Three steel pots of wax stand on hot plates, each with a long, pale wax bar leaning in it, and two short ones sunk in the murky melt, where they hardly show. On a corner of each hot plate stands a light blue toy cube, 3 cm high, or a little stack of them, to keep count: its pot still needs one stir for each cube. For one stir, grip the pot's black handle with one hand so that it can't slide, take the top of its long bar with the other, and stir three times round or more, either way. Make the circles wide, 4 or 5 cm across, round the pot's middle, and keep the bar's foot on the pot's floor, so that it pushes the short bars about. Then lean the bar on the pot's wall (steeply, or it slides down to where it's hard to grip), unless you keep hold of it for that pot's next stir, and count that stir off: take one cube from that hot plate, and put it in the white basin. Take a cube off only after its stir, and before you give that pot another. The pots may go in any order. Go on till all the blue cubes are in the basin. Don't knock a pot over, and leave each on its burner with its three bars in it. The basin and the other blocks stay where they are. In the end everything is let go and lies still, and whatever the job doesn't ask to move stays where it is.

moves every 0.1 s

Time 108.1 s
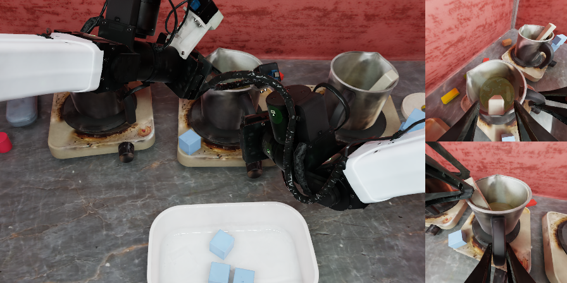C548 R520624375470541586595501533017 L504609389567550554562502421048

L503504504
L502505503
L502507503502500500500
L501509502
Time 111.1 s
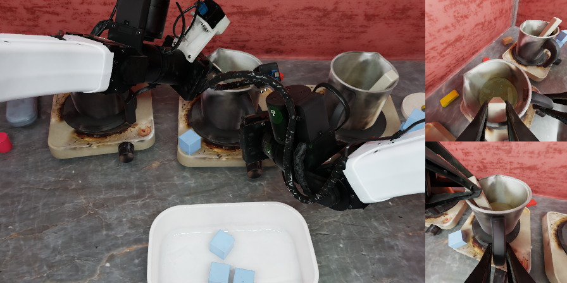C548 R520624375470541586595501533017 L507612392566553553560505420023

L525500499487508513490
L530501496486509513490
L528502499489510510490
L523503502492510508490
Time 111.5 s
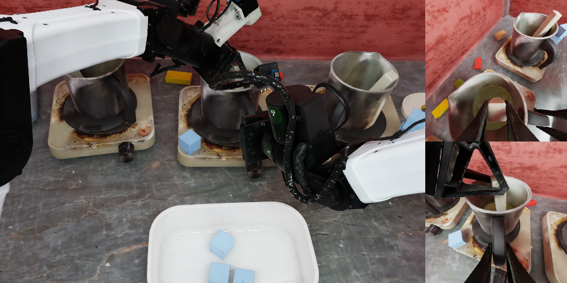C548 R520624375470541586595501533017 L517612395564564542553504415023

L513503508494511505490
L506500513496511503490
L496500513497511501490
L486500513498510500490
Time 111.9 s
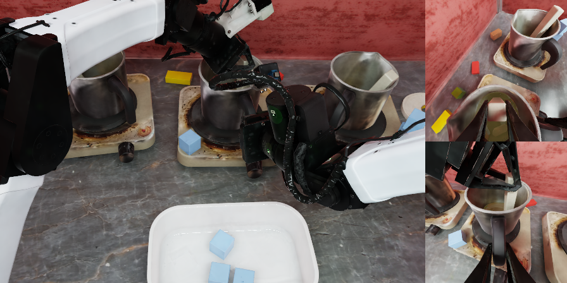C548 R520624375470541586595501533017 L520612400566567535544504410023

L477501508498508500490
L473501504498507500490
L474501492498505500490
L475502484497504500490
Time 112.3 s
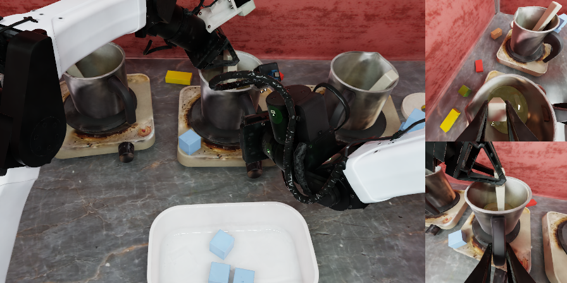C548 R520624375470541586595501533017 L514612402569565532538505408023

L480502473497502501490
L482502468495500503490
L494501467495500502490
L504501468494499502490
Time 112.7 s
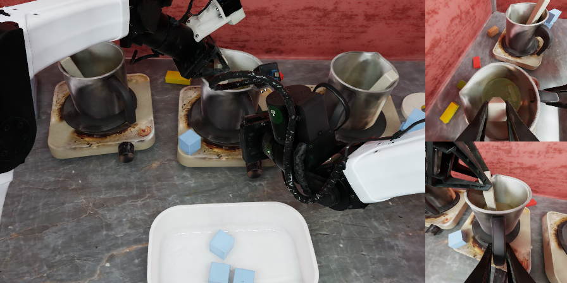C548 R520624375470541586595501533017 L510612396569564533537507407023

L514500476494499502490
L523500479493499501490
L527499488493500500490
L528499497493500500490
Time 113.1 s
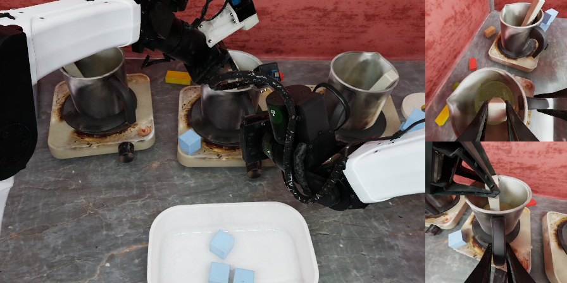C548 R520624375470541586595501533017 L516612393568566532536507407023

L521499511494499499490
L510499521495498499490
L497499521496498500490
L488500520496498500490
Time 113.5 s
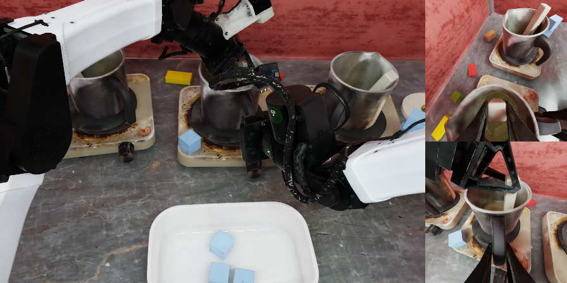C548 R520624375470541586595501533017 L521612399569566531536506407023

L477501514496499500490
L471501509496499500490
L471501497497500500490
L473502487497499501490
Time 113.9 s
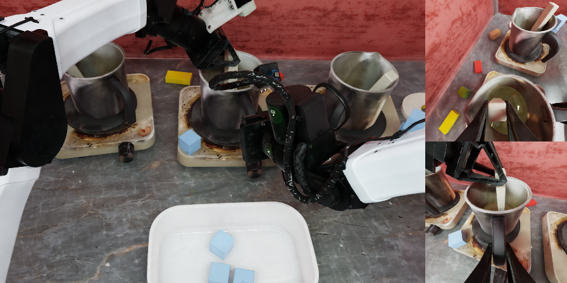C548 R520624375470541586595501533017 L514612402570564531537505407023

L478501475496498502490
L481501470495495503490
L493501470494493503490
L503501471493492502490
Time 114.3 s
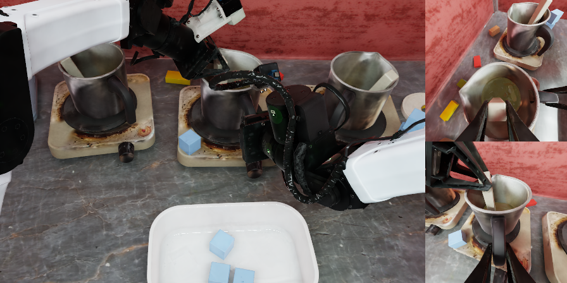C548 R520624375470541586595501533017 L510612396568565534540507409023

L515500479493491502490
L524500482492491501490
L528500492492490500490
L528499500491490499490
